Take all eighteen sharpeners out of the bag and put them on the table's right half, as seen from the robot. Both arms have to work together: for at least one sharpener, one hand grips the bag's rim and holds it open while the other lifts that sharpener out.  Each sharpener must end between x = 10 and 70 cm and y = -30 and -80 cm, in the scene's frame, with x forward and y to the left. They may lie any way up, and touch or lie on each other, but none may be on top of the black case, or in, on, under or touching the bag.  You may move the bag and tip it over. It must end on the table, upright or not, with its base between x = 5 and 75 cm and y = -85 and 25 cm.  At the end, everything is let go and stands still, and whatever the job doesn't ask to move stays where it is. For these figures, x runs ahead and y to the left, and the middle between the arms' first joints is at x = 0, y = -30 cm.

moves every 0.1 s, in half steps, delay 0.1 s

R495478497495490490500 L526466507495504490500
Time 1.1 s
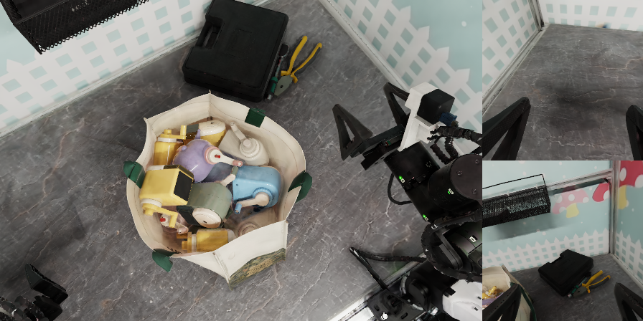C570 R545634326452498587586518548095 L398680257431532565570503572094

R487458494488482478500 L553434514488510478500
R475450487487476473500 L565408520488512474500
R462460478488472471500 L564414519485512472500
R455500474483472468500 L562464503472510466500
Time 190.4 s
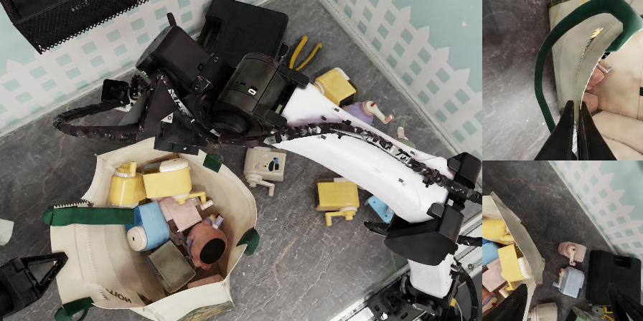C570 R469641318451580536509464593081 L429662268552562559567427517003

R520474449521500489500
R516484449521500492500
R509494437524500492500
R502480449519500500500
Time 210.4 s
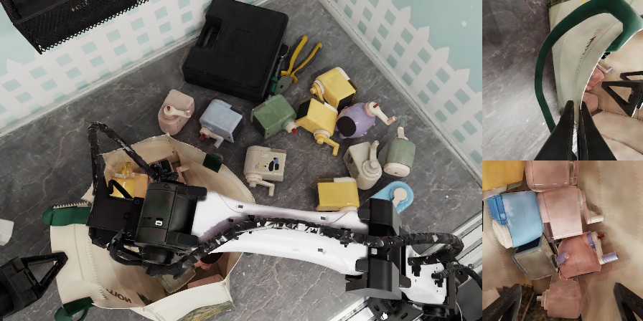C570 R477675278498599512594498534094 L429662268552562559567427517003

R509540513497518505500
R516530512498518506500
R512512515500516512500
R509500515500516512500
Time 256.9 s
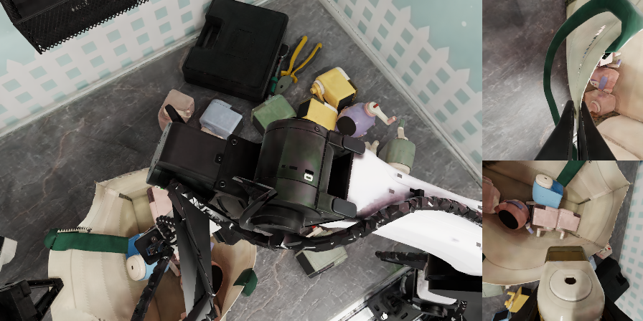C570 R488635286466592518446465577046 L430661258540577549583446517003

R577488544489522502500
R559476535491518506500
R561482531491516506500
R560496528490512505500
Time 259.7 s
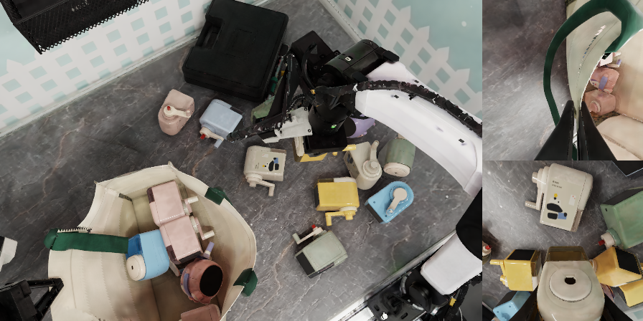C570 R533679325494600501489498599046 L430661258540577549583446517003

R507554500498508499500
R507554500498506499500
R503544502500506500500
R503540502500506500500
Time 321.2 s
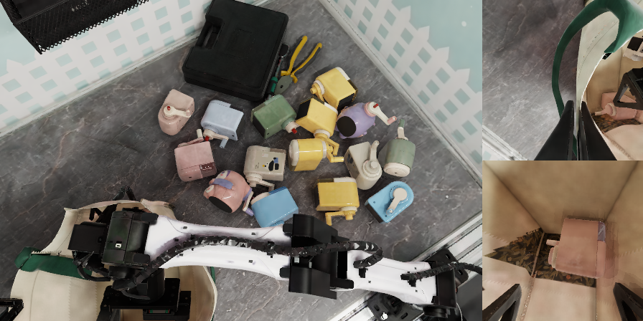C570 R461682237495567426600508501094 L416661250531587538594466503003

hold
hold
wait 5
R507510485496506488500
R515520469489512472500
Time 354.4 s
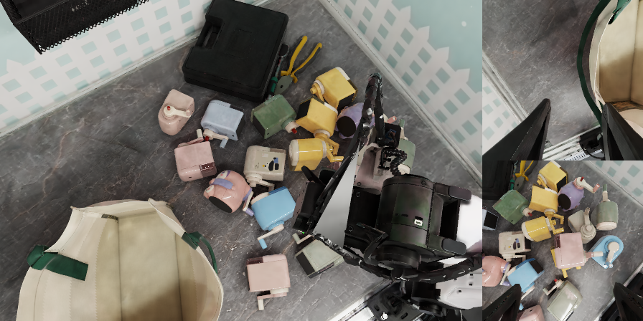C570 R546654296513582555597500477094 L413644239509589544599488504050

R498492503 L497472512517504511500
R498494503 L497476512515504507500
R499498502 L497478512515504507500
L497478512515504507500
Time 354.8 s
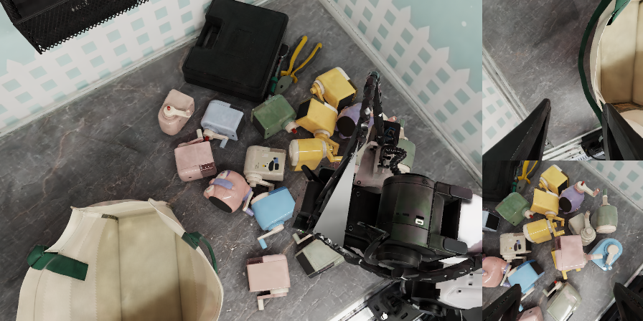C570 R546653297512582557598500479094 L412643239507589546599490504050

L497478512515504507500
L498480511512502507500
L498486506508502505500
L500492504
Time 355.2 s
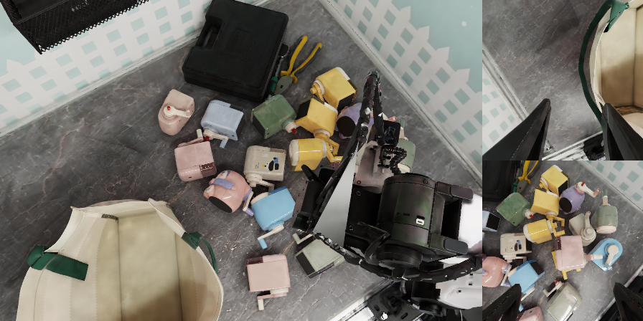C570 R546653297512582557598500479094 L412641240506587550600492502050

hold
hold
hold
hold
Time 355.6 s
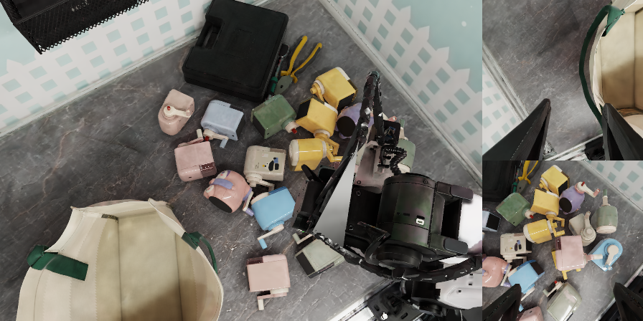C570 R546653297512581557598500479094 L412640240505586551600493502050

hold
hold
hold
hold
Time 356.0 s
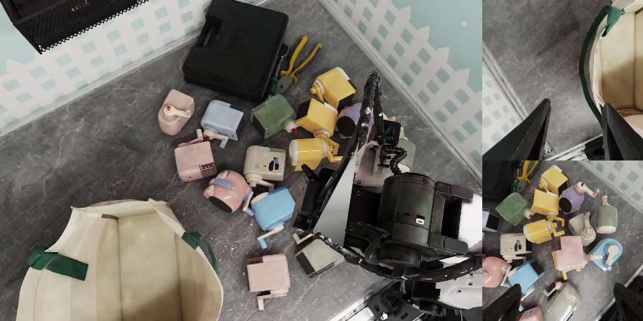C570 R546653297512581557598500479094 L412640240505586551600493502050

hold
hold
hold
hold
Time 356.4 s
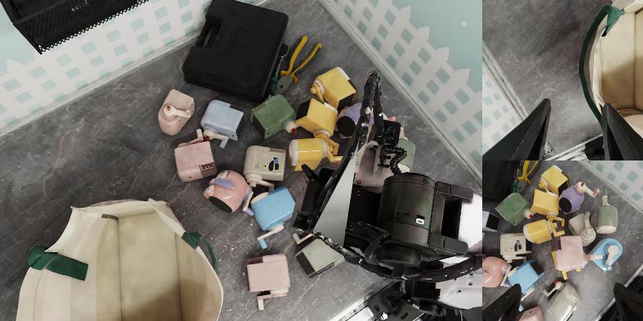C570 R546653297512581557598500479094 L412640240505586551600493502050

hold
hold
hold
hold
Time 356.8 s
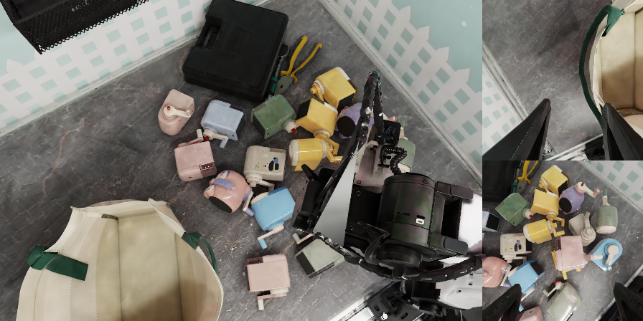C570 R546653297512581557598500479094 L412640240505586551600493502050

done
